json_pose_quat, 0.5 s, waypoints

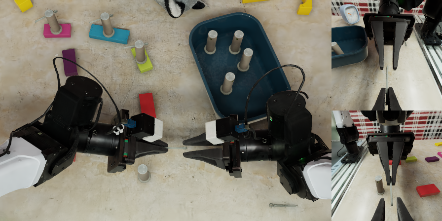R 211 -42 105, 1 98 -21, 100 -1 -1, 15. L 214 13 103, -2 -91 -42, -100 2 1, 3. Camera -2 0 853, 36 0 -93, 0 -100 0
{"right": {"position": [0.211, -0.042, 0.105], "rotation": [0.446, -0.553, -0.544, -0.446], "gripper": 0.015}, "left": {"position": [0.214, 0.013, 0.103], "rotation": [0.386, 0.592, -0.601, 0.374], "gripper": 0.003}}

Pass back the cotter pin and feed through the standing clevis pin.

{"right": {"position": [0.213, -0.043, 0.107], "rotation": [0.441, -0.553, -0.545, -0.450], "gripper": 0.016}, "left": {"position": [0.215, 0.012, 0.105], "rotation": [0.385, 0.591, -0.602, 0.374], "gripper": 0.000}}
